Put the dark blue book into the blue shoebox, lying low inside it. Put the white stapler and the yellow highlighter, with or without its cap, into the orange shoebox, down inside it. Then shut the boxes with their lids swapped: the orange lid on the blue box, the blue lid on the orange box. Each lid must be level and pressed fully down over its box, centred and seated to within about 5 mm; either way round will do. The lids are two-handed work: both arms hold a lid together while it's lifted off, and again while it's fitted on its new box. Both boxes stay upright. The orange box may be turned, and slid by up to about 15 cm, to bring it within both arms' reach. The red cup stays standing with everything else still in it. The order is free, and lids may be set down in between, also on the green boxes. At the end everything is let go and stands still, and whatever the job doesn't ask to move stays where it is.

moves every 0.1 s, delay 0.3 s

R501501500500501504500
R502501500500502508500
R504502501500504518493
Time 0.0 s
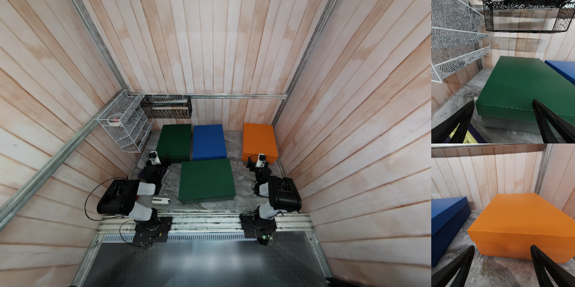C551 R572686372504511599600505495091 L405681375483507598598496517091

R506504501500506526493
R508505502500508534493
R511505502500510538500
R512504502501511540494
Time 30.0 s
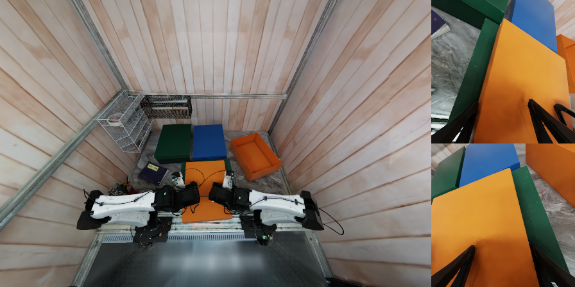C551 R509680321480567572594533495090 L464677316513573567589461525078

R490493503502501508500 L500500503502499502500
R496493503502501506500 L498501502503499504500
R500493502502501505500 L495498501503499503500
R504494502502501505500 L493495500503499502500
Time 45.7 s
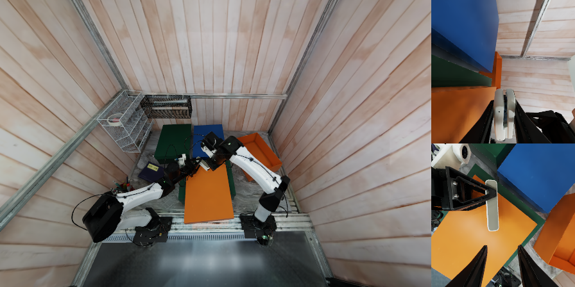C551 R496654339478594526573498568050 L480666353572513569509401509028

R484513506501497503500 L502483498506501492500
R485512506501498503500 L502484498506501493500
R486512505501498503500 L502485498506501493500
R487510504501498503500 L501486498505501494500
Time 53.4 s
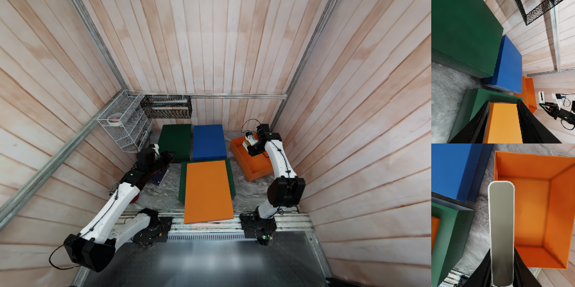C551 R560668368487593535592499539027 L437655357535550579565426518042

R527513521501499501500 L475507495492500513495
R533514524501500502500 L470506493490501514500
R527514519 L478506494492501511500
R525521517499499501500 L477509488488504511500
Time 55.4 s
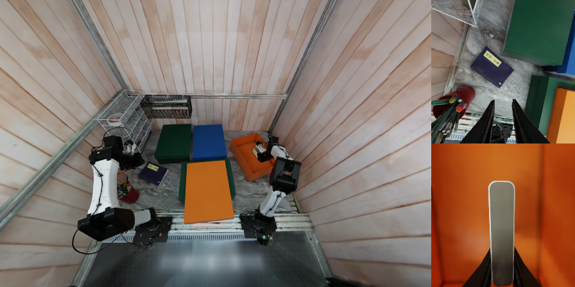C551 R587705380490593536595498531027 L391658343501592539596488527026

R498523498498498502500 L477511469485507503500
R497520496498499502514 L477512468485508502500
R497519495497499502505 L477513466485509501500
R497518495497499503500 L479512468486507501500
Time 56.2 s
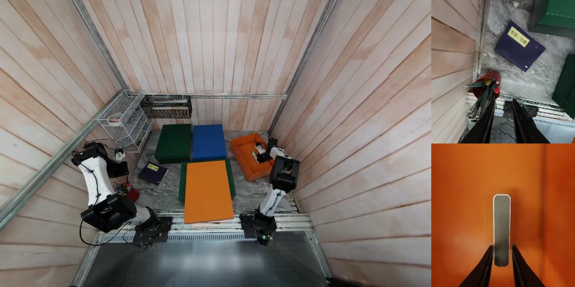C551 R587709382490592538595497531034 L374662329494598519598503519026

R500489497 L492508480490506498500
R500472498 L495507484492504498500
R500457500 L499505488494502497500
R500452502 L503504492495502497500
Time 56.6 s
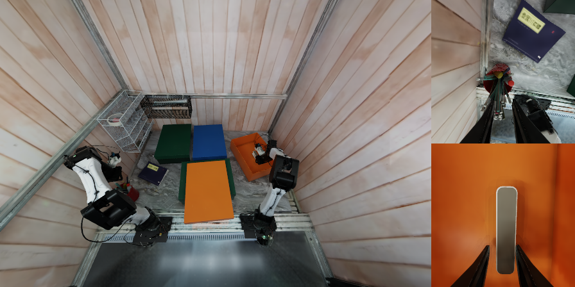C551 R586713380488593535595500532043 L366665322492599510599507513026

R499446499 L504504494496501496500
R498443496 L504504494496500496500
R497441494 L504504494496499496500
R497454494 L504504495497499496500
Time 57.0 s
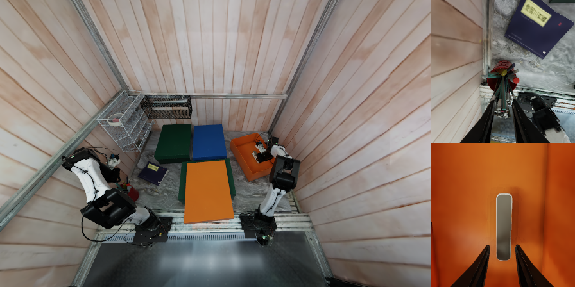C551 R587705381487593534595501532043 L365665320490599508599509510026

R488457489500498500500 L503502496498499497500
R480458485499496500500 L502501497
R479457486500496500500
R470456487502495500500
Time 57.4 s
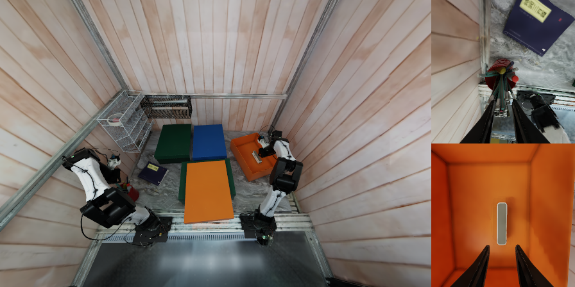C551 R587692382488593535595500532043 L365666319493600504599506510026

R463461484503494500500
R457465481502493501500
R469474484502496501500
R470478483501496501500
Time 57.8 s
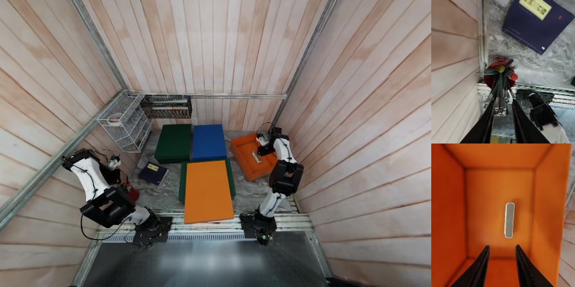C551 R580683379485593534593501537043 L366666318494600504599506510026

R467481481500496501500
R460478479501495501500
R467480482501496501500
R470478482502496501505
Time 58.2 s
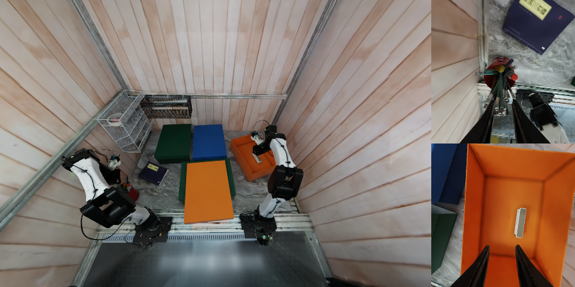C551 R570677377483592535590500543043 L366666318494600504599506510026

R469479482501497501505
R463478480501496501500
R469481482501496500500
R472479482502497500500
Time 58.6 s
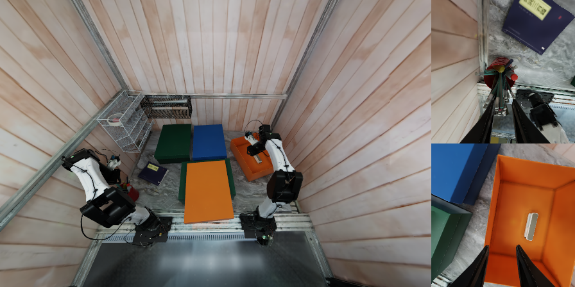C551 R560673374479591536587501549046 L366666318494600504599506510026

R472478482502497500500
R466475481503496500500
R473477484503497499500
R477475487504499499500
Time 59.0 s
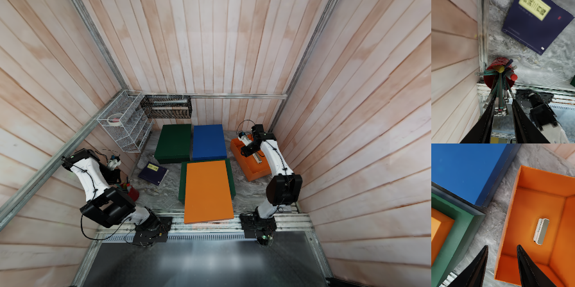C551 R547669370475591534584503555048 L366666319494600504599505510026

R482475489504500499500
R482475489504500499500
R482476489504499500500
R487478490504500500500
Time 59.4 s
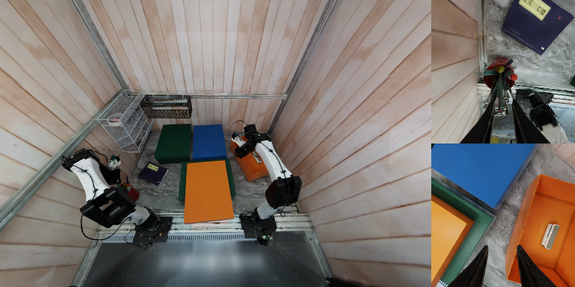C551 R537666366472590532580503560048 L366666319494600504599505510026

R493480492504500499500
R494481493505500499500
R495481494505500499500
R494481494505500499500
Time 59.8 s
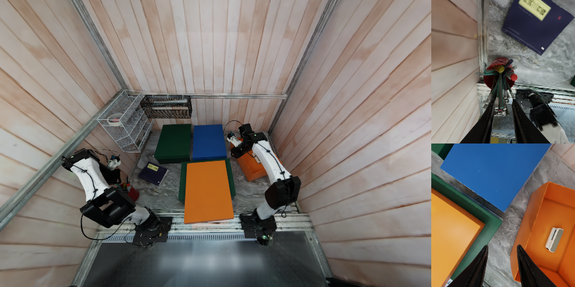C551 R531664364470590532578504562048 L366666319494600504599505510026

R494480494505501499500
R494480494505501499500
R496481495504501500500
R499483496504501500500
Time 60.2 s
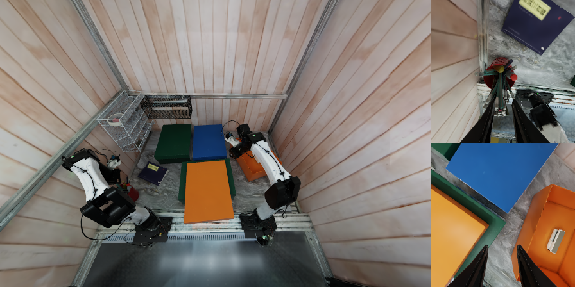C551 R528663363470590532577503564048 L366666319494600504599505510026

R502484496504501499500
R502485496504501499500
R502485496504501499500
R502485497504501499500
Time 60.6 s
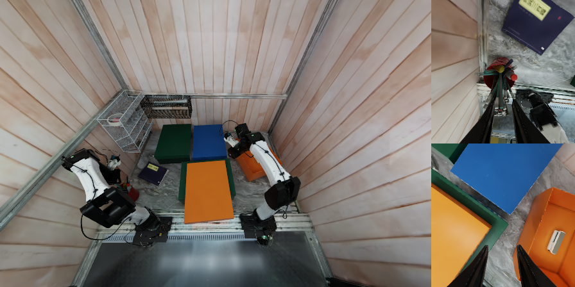C551 R527662363470590532577503564048 L366666319494600504599505510026

R501486497504501500500
R501491498
R501497499
hold
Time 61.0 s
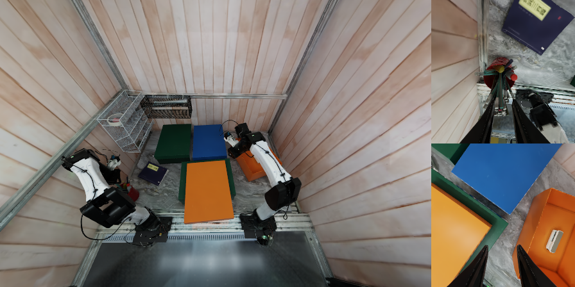C551 R527659362470589535577501564048 L366666319494600504599505510026

R500503501
R500502501
R500502501
R500502501
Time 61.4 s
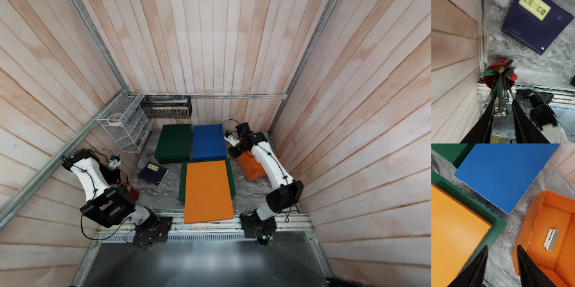C551 R527658362471589536577500563048 L366666319494600504599505510026

R499502501
R499502501
R500502501
R499502501
R499502501
R499502501
R500502501
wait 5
L499501501500503501500
L499502502499506501500
L499505504497512503500
L498509506495518503500
L497512508494523505500
L498515508492526505500
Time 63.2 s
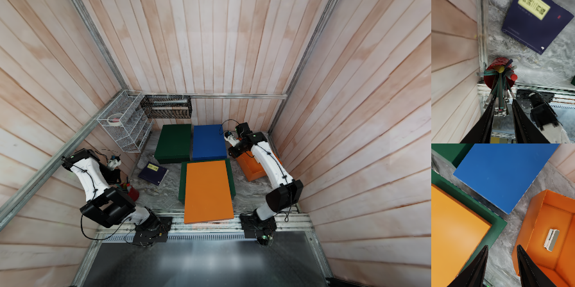C551 R527658362471589536577500563048 L366666319494600504600506507026

L498516508492527505500
L497515507492527505500
L496519506493524505500
L496522504493520504500
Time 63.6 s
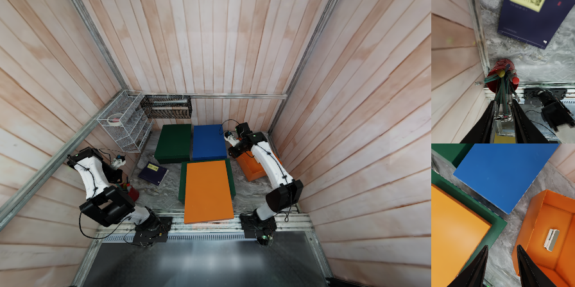C551 R527658362471589536577500563048 L365669322491600501598510485026

L497518502495514503500
L496516502497509503500
L497514501498506502500
L499515500498504501500
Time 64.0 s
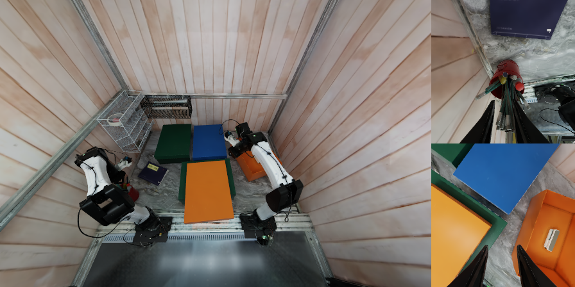C551 R527658362471589536577500563048 L364674323488599499594511467026

L499514500498503501500
L499513499498503501500
L499513499498502501500
L500513499
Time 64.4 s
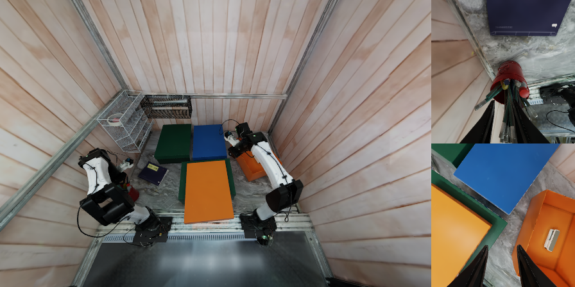C551 R527658362471589536577500563048 L363678324486599499592512462026

L500511499
L501509499
L501506498
L502505498
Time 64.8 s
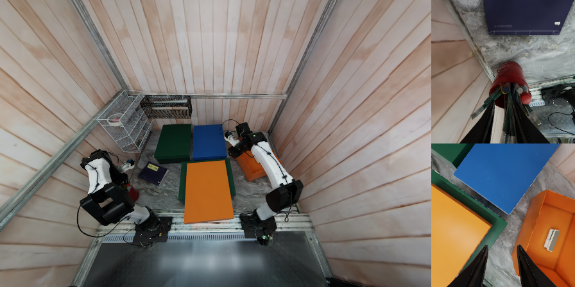C551 R527658362471589536577500563048 L363681324486599499592512462026

L502505497
L502505497
L502504497
L501502498
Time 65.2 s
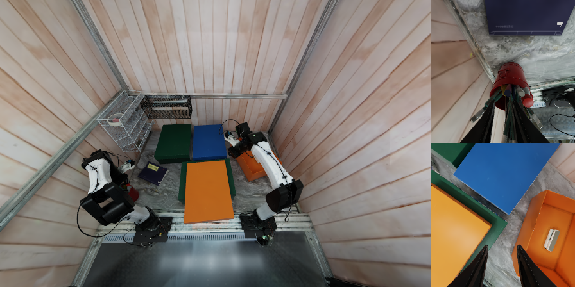C551 R527658362470589536577500563048 L362681324486599499591513462026

hold
hold
hold
hold
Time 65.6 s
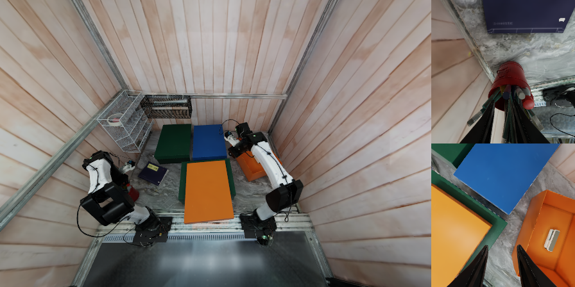C551 R527658362470589536577500563048 L362682323485599497591513461026

L501501501
L500502501
L499505500
L499508500
L498510500
L497510501
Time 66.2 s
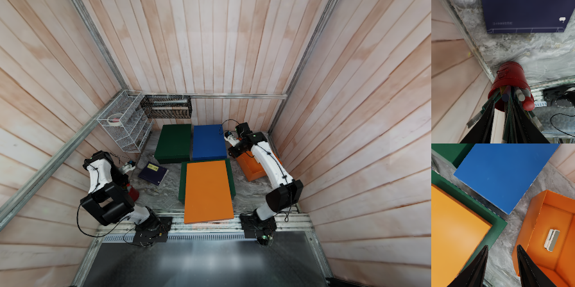C551 R527658362470589536577500563048 L363683323485599497591513461026

L496508502
L496508501
L497506501
L497504501
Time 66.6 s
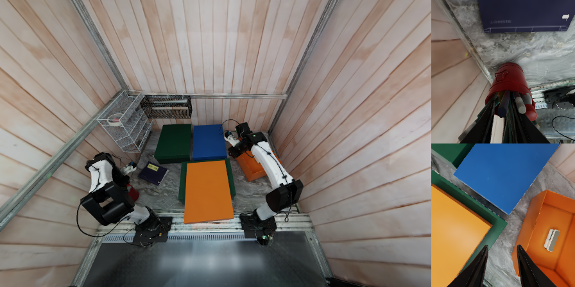C551 R527658362470589536577500563048 L363686323486599497591512460026

L497501501
L498501500
L498501500500500500495
L499501500500500500495
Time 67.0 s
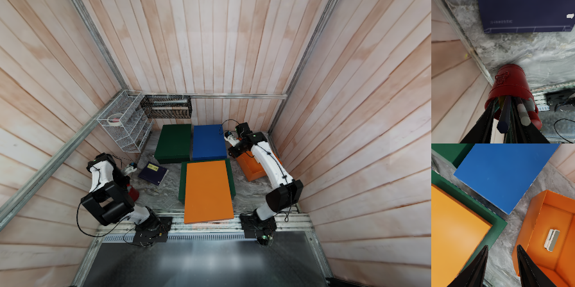C551 R527658362470589536577500563048 L362688324485599498591513460026

L499501499500500500490
L500501500500500500490
L500501499500500499491
L500500499500499499493
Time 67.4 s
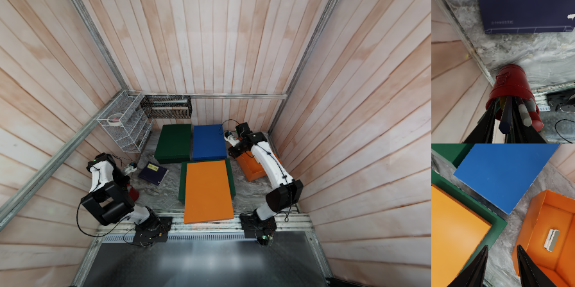C551 R527658362470589536577500563048 L362688324485599498591513460020

L500500499500499500495
L499500500500499500495
L499497500500499500505
L500494500
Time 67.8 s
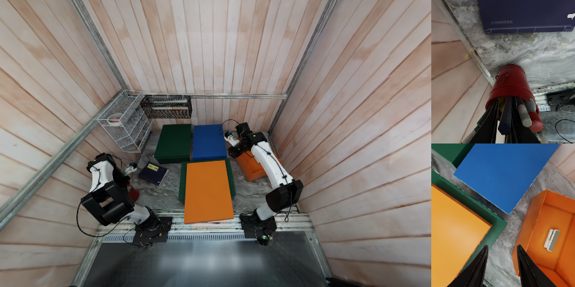C551 R527658362471589536577500563048 L362688324485599498590513459014

L501484502
L502474503
L504462507
L507455509
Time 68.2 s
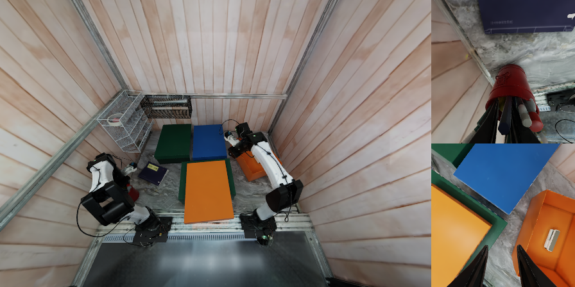C551 R527658362470589536577500563048 L362687324485599498590513459014

L509452511501499501500
L512451511
L512453509503498503500
L512454508505498505500
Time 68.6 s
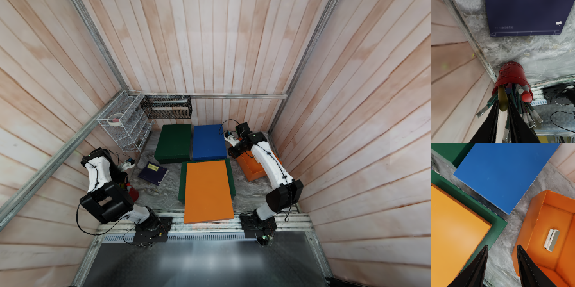C551 R527658362470589536577500563048 L363675327485599499590513459014

L511464504506498505500
L508470503506498506500
L505479501505498505500
L503483501505498504500
